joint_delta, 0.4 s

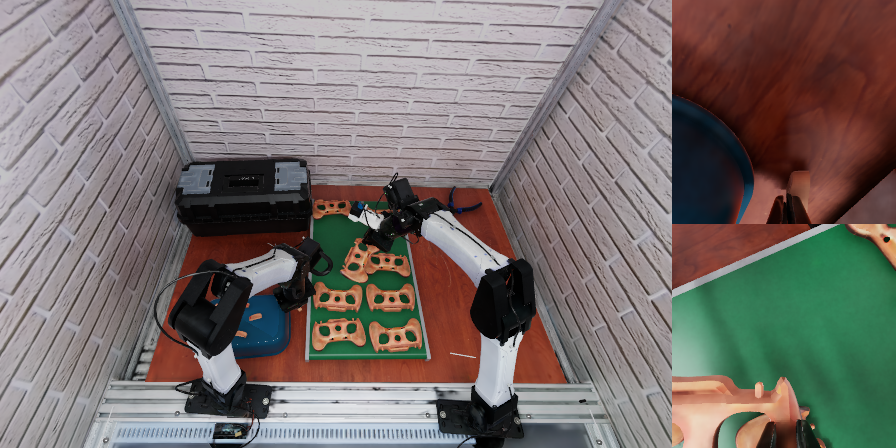R joints 29 117 104 -50 -20 -37, 412 -15 148, 20 51 -84, 94 -35 1, 12. L joints -26 99 58 -50 0 -61, 249 176 23, -3 1 -100, 56 -83 -3, 0. Camera -110 72 900, 60 1 -80, 6 -100 4

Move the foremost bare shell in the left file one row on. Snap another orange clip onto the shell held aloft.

R500500500500500500488 L514528521512497697500
